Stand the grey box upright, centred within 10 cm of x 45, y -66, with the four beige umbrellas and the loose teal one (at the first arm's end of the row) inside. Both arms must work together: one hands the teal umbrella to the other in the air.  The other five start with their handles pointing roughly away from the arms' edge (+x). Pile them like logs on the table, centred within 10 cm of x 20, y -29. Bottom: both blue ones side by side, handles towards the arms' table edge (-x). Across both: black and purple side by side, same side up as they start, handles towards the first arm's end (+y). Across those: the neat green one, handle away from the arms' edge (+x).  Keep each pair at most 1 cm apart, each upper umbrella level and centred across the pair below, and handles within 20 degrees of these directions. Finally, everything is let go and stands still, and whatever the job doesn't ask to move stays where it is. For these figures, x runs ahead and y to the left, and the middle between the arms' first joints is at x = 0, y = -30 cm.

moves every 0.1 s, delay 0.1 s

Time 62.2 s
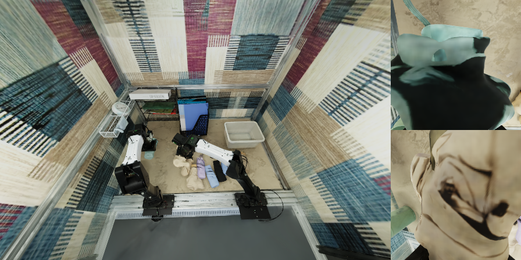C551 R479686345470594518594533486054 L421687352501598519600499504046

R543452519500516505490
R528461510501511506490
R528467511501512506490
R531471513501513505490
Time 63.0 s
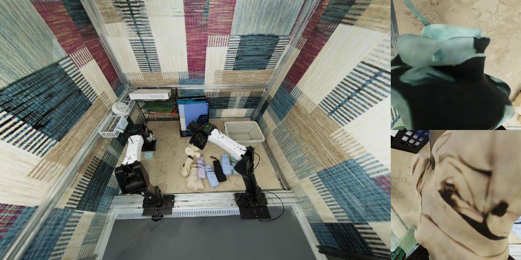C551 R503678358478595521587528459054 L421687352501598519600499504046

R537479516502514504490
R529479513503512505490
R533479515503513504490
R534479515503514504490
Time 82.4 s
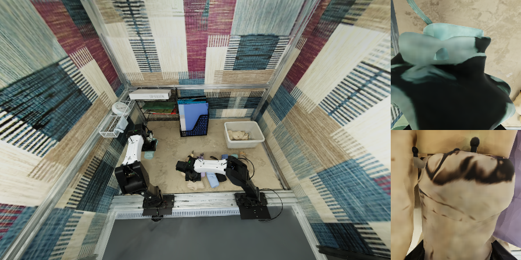C551 R498720311502600499600498499058 L421687352500598519600499504046

R498454500
R500442502
R504434503502498503490
R518432510503494503490
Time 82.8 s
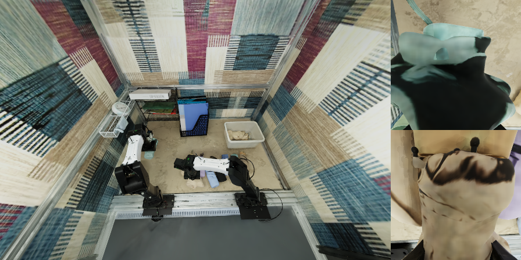C551 R496710312502600499600498499058 L421687352500598519600499504046

R530433516504490503490
R544439527507484503490
R550443534509479504490
R553448537511475504490
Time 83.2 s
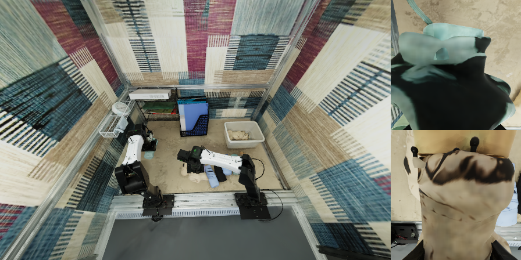C551 R503692318498600503600502507058 L421687352500598519600499504046

R554452537512473503490
R547462532510474502490
R539471528509475501490
R534477524508476500490
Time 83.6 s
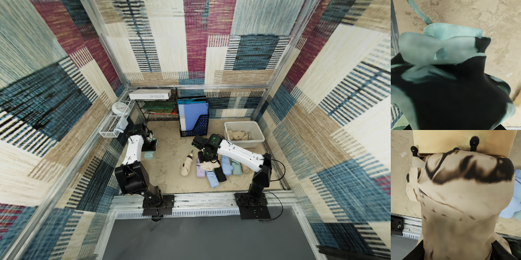C551 R519678331493599513597503526058 L421687352500598519600499504046

R522485515506481500490
R523488516505481499490
R526490519505481499490
R531490523505479499490
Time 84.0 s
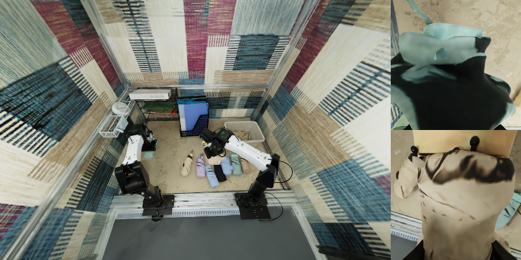C551 R528674338494599515591499541058 L421687352500598519600499504046

R524490517505484500490
R522491516505482500490
R522494517504481500490
R528496523504479499490
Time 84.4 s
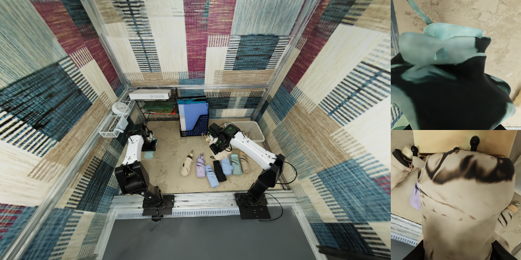C551 R538673345495598517585495553058 L421687352500598519600499504046

R522495520504484500490
R519494519505482500490
R519494520505480500490
R525495526505478500490
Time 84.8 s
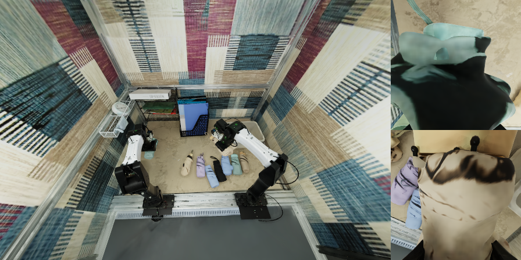C551 R548674352498599517576491564058 L421687352500598519600499504046

R520495522505483501490
R518495523505482501490
R517496525505480500490
R522497530505478499490
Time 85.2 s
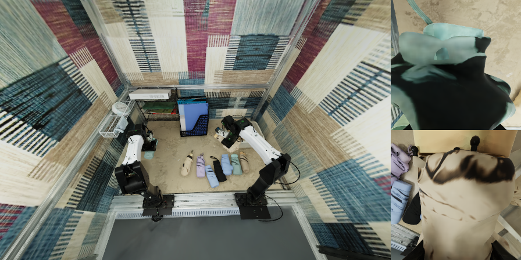C551 R558674358500598518567487573058 L421687352500598519600499504046

R516496527505483500490
R515497528505482500490
R516497529505480499490
R521497534505478499490
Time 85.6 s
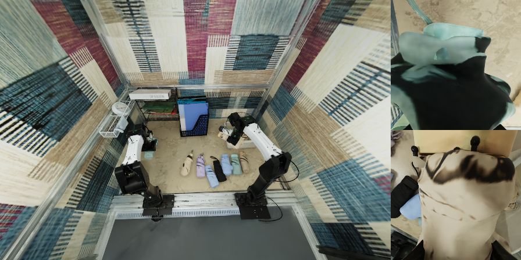C551 R567674365501598519555484582058 L421687352500598519600499504046

R517497529505483500490
R517497529505482500490
R517497529505480499490
R522497534505479499490
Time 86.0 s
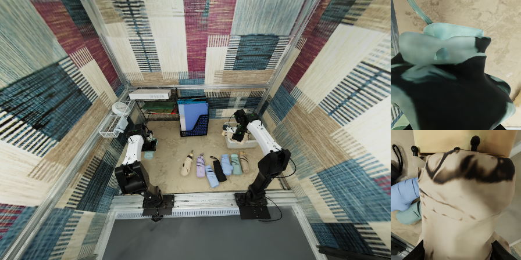C551 R576675372503598520542481589058 L421687352500598519600499504046

R517497527504483499490
R518498528504482499490
R518497528504481499490
R523497533504479498490
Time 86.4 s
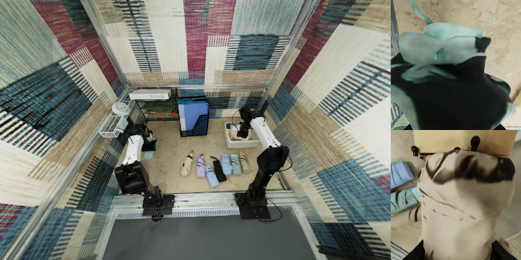C551 R585675380504598521529479593058 L421687352500598519600499504046

R519498525503484499490
R519502523502483499490
R520505523501482498490
R521506526501481498490
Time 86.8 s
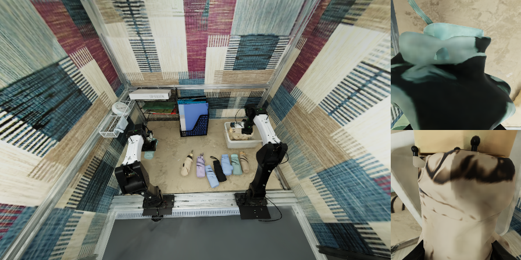C551 R594676388505597522515477596058 L421687352500598519600499504046

R521517523498484499490
R518527516495486500490
R510526510495488502490
R505530506494491503490
